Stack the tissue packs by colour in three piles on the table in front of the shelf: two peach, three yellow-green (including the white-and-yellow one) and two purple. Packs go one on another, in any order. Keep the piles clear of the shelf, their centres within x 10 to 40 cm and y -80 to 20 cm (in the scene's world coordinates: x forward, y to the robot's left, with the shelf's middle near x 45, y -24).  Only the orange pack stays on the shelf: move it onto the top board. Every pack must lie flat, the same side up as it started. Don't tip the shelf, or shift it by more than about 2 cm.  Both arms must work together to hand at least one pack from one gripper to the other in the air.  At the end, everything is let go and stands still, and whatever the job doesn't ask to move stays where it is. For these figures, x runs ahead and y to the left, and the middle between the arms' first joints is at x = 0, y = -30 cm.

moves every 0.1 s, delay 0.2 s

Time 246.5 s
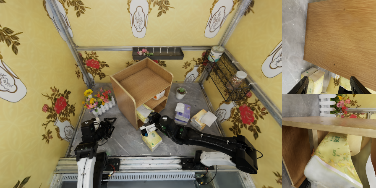C551 R510677341439535571476406525044 L456678332549547574526412539068

R525495477503506502490
R529502471503507501490
R526510468502506499490
R521517469500505498490
R517524471499504496490
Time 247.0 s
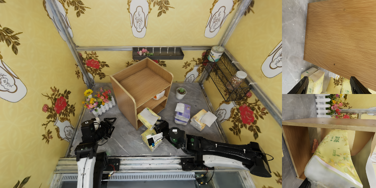C551 R518672327437526573483403520044 L456678332549547574526412539068

R514531473498504495490
R512533476498503495490
R510528483499504496490
R508528493499505497490
R506526499499506498490
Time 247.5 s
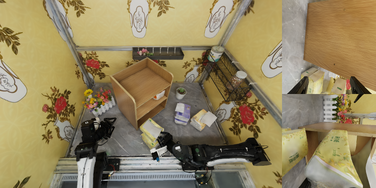C551 R521683313436530570478405521044 L456678332549547574526412539068

R504526502499505498490
R501517501499503498490
R500511502
R498509502
R499512502
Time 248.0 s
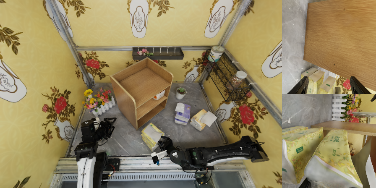C551 R523691312439533572476406524044 L456678332549547574526412539068

R499511502
R499509502
R499507502
R500509502
R500509502
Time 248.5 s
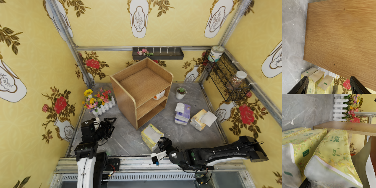C551 R522695312439533572477406524044 L456678332549547574526412539068

R500506502
R500504502
R500502502
R500502502
R501503502
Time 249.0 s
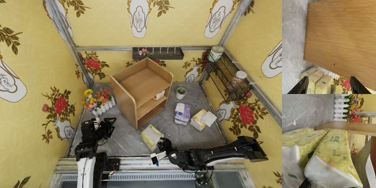C551 R522697312438533572478406524044 L456678332549547574526412539068

R501503502
R501502502
R501501502
hold
hold
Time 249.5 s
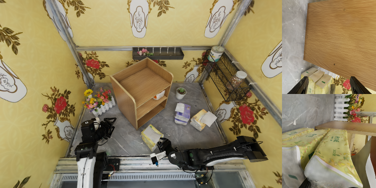C551 R522698312439533572477406524044 L456678332549547574526412539068

hold
R500500500500500500514
R500500500500500500512
R500500500500500500510
hold
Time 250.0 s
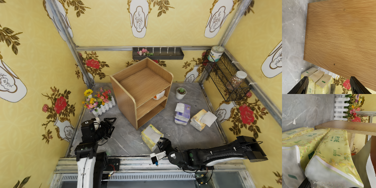C551 R522697312440533573477406524055 L456678332549547574526412539068

hold
hold
R500499501497500497514
R499497502495500495514
R500495498492499493508
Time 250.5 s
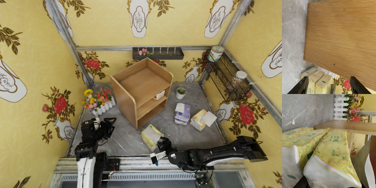C551 R522697312440533573477406524061 L456678332549547574526412539068

R504497493490498491500
R511498484489498491500
R518500477489498491500
R519488477492498492500
R519475483495500493500
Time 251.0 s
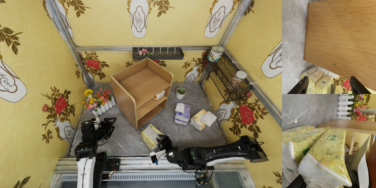C551 R523694309442543569472410533069 L456678332549547574526412539068

R521459500499502496487
R525452512501503497487
R527467527503502497493
R525483537505500496500
R520498539505497494500
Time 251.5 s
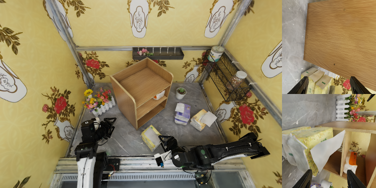C551 R529678309442544569476410537057 L456678332549547574526412539068

R507505522504493494500
R500502518504489496500
R497501520504488498500
R503497532505491501500
R497495519504489501500
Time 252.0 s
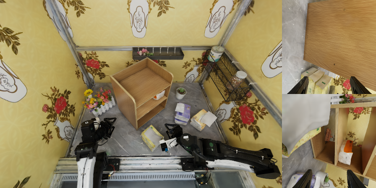C551 R538677325448542574476409534057 L456678332549547574526412539068

R492493518505487502500
R492494520505486502500
R499496531505489502500
R495497521504489502500
R491494519505487503500
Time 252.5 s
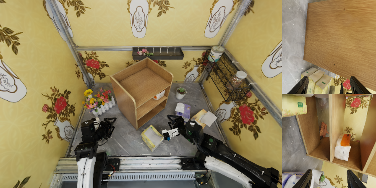C551 R544676340449537578479407530057 L456678332549547574526412539068

R492493522506487503500
R499492532506490504500
R497493523505491503500
R494489521507490504500
R495483525509490504500
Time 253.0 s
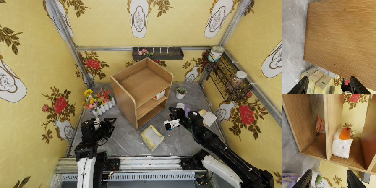C551 R547677352447535577480406529057 L456678332549547574526412539068

R500481534510492505500
R499481526508493504500
R493478523509492504500
R491474522510492504500
R491479524509493503500
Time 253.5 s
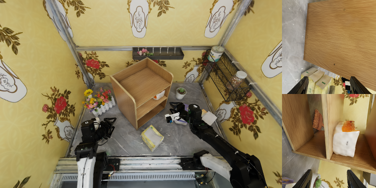C551 R550679365445532577482405527057 L456678332549547574526412539068

R494484520507494502500
R490485514506494501500
R488484512505494501500
R487486510505495501500
R488489508504495500500
